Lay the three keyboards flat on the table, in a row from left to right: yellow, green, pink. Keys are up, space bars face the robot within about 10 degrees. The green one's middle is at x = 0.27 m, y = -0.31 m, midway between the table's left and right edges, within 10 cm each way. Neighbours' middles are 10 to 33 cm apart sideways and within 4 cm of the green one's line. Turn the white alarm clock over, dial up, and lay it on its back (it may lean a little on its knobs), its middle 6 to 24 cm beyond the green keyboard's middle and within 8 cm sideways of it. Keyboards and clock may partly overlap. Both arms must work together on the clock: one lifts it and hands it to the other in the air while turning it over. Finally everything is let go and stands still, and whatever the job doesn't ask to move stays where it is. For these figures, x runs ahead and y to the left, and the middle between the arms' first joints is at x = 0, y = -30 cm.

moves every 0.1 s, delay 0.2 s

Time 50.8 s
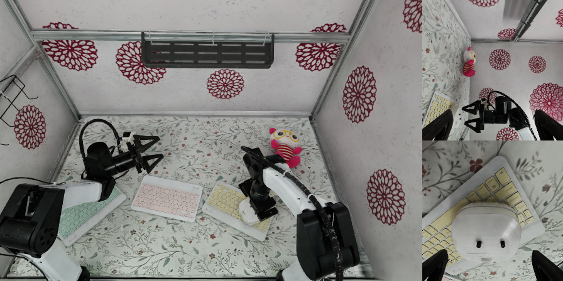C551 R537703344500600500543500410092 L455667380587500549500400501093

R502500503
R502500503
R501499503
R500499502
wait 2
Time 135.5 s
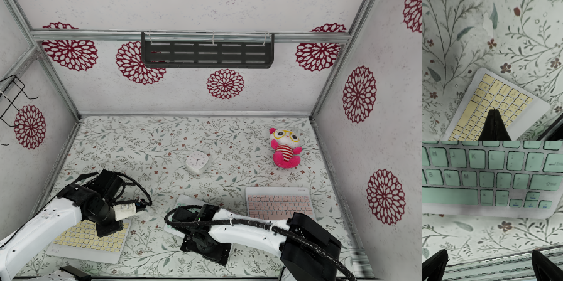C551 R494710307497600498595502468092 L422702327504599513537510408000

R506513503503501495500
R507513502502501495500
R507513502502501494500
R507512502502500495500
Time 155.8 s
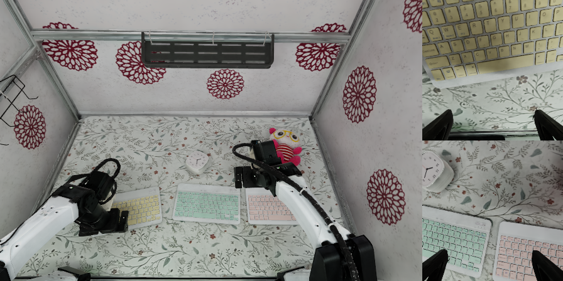C551 R534685363485585550599511511092 L417706321506600502599494511093

R541499467497504491500 L493517502501494505500
R529500471496502493500 L494513502500497505500
R515500480497500495500 L493511500499498505500
R507501486498500497500 L493510498498498504500
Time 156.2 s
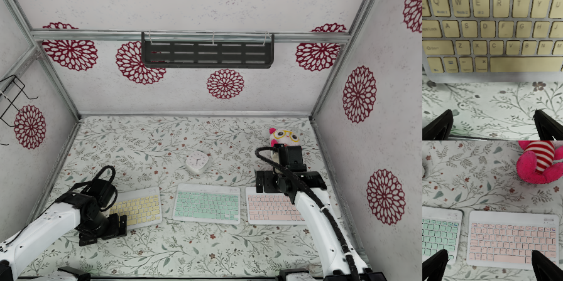C551 R550682356496586551600503503092 L416711320504600501597496523093

R502500490 L493510497498499504500
R501500492 L493510496498499504500
R501499493 L494508496498499504500
R501499494 L496504498499499503500
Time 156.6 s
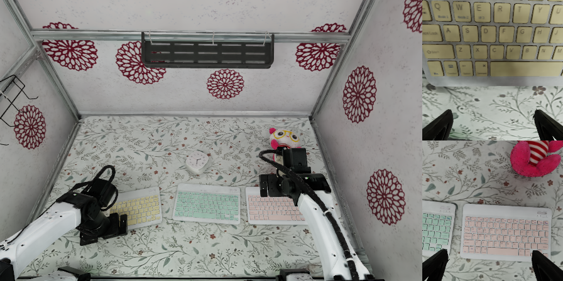C551 R553682354498587549600501503092 L416712320503600501597496524093

R501498495 L497502500
R501499498
hold
hold
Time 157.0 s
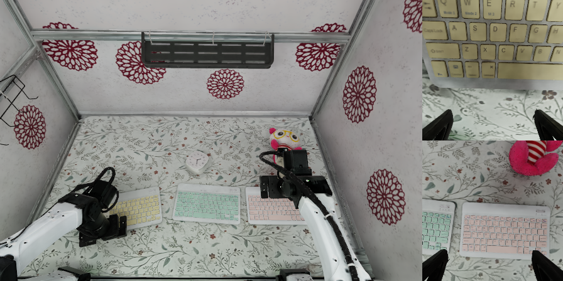C551 R553682352498587550600500503092 L414714320500600501597499525093

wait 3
L501501499
L501503499
L500508499
L500512500500501500500
L501515501
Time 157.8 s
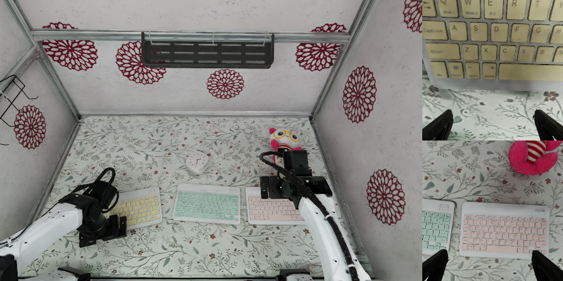C551 R553682352499587550600500503092 L414714319500600501597500525093

L501514502
L501513505502502499500
L500511508502502499500
L499510511502503499500
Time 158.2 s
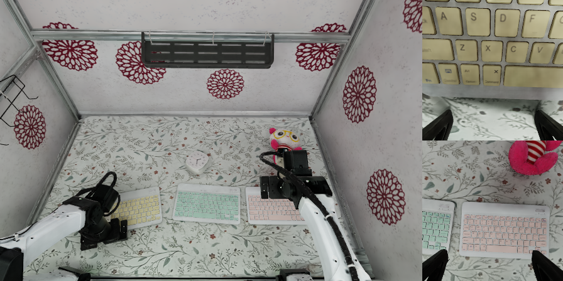C551 R553682352499587550600500503092 L414719318500600498597501525093

L497507515502503500500
L493503523502505500500
L490500532503507500500
L486500541504512500500
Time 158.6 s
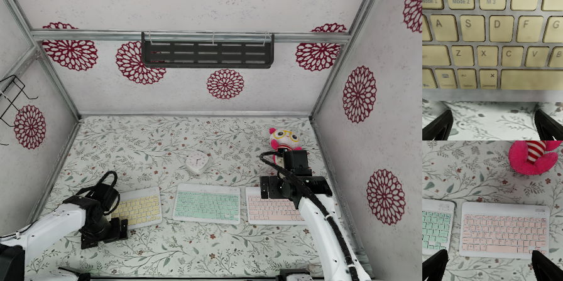C551 R553682352499587550600500503092 L414719319501600498597500523093

L485500546505516501500
L485501546506518501500
L486499546508518501500
L489497538509516501500
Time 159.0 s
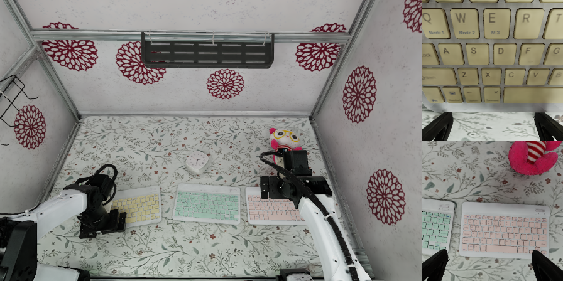C551 R553682352499587550600500503092 L411719325502600493598500518093

L492494532508513500500
L492486527509512500500
L494481521508512500500
L498478508507507500500
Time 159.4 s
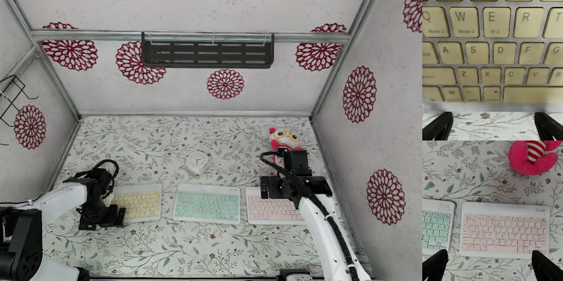C551 R553682352499587550600500503092 L409719330501600493600500509093

L499477500505505500500
L499480498503503500500
L499486497
L500490499
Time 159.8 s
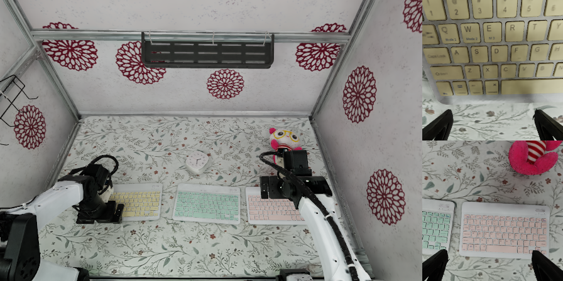C551 R553682352499587550600500503092 L407715334501600499600499501093

L500492502
L500494504
L500496504503502500500
L500500500500500500500
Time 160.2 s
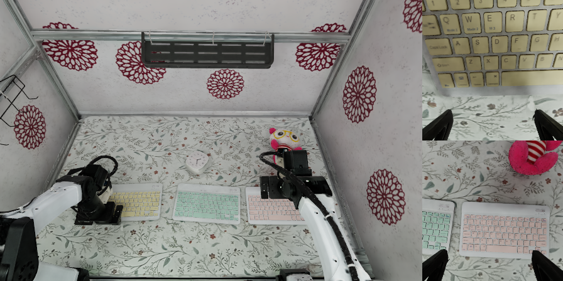C551 R553682352499587550600500503092 L407714332500600498600500500093

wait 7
L500496500
L500491500
L500477500
L500464501
L500449514511501499500
L500443523519502499500
L500438535531503499500
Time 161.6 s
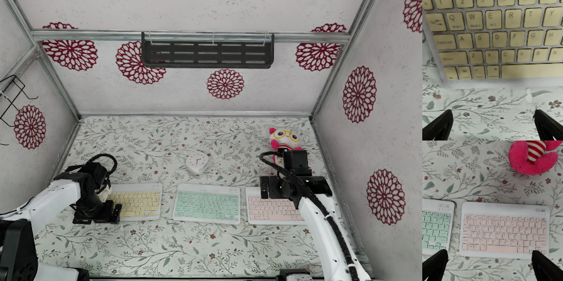C551 R553682352499587550600500503092 L407709332500600498600500500093

L499435547540503499500
L499443546539503500500
L498450546536503500500
L499466534524502500500
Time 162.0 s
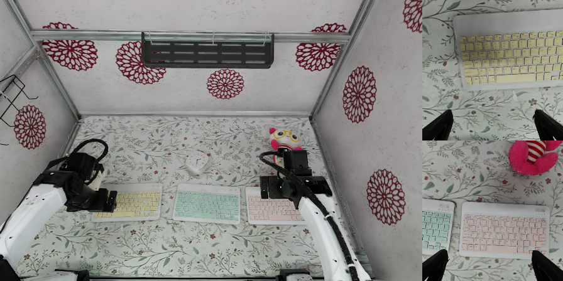C551 R553682352499587550600500503092 L407695339501598521600499499093

L498478524515502500500
L499485516510501500500
L499487512508501500500
L499488511507501500500
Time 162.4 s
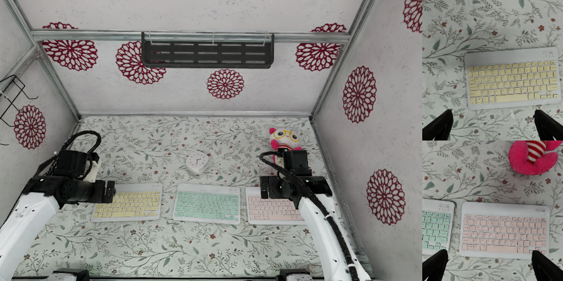C551 R553682352499587550600500503092 L407685348502590544600499497093

L499489510506501500500
L499489509506501500500
L500490507505500500500
L500492505504500500500
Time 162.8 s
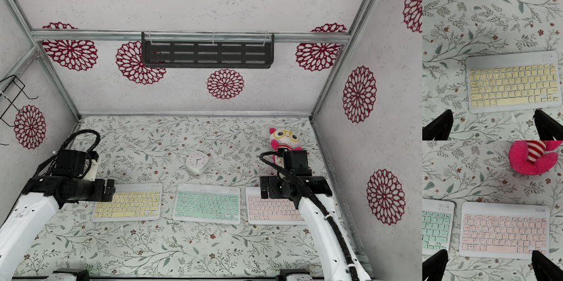C551 R553682352499587550600500503092 L407685349502589546600499496093

L500494503
L500496502
L500498501
hold
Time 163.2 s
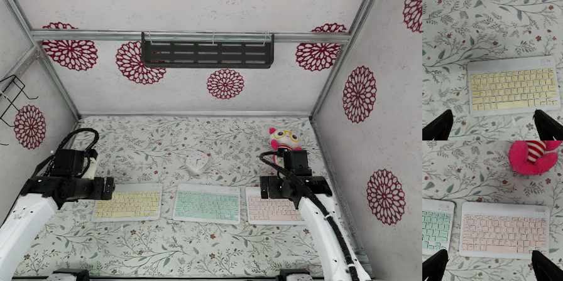C551 R553682352499587550600500503092 L407683351502587550600500496093

hold
hold
hold
hold
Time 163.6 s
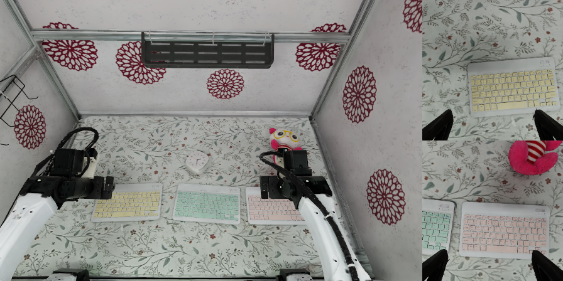C551 R553682352499587550600500503092 L407682351502586550600500496093

hold
hold
hold
hold
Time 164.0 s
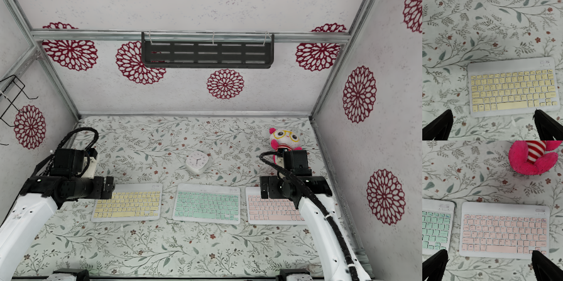C551 R553682352499587550600500503092 L407682351502586550600500496093

hold
hold
hold
hold
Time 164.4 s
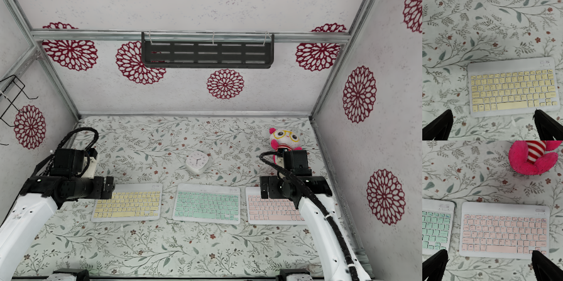C551 R553682352499587550600500503092 L407682351502586550600500496093

done
